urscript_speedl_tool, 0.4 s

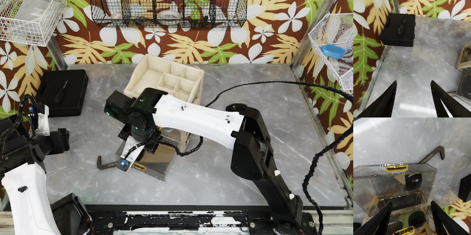R -116 635 370, -19 96 19, -89 -25 37, 72. L -375 603 378, -11 66 75, 99 0 14, 67. Camera 761, 0 80 60, 100 0 0

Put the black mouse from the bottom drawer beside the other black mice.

speedl(in_tool([-0.005, 0.012, 0.115, 0.02, -0.05, 0.00]), a=5) # right
rq_move(61) # right
speedl(in_tool([0.000, 0.003, 0.000, -0.01, 0.00, 0.01]), a=5) # left
rq_move(72) # left
